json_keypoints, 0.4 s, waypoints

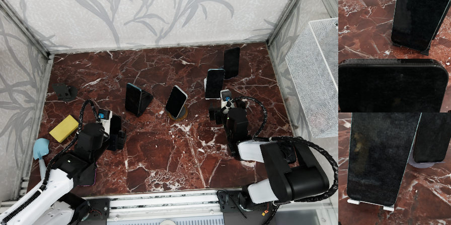R 381 -267 77, 92 -1 -40, 6 -98 18, 91. L 280 184 107, 71 -19 -68, -26 -97 0, 90. Camera 13 -34 864, 39 0 -92, -5 -100 -2
{"right": {"points": [271.1, -265.4, 125.2, 377.7, -212.5, 67.3, 384.7, -321.8, 87.5]}, "left": {"points": [194.7, 206.6, 188.3, 265.8, 130.5, 106.9, 294.0, 237.3, 106.7]}}

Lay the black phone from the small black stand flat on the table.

{"right": {"points": [271.2, -265.4, 125.3, 377.8, -212.5, 67.5, 384.8, -321.8, 87.7]}, "left": {"points": [195.6, 206.9, 188.4, 271.9, 150.8, 107.0, 289.5, 217.4, 106.9]}}
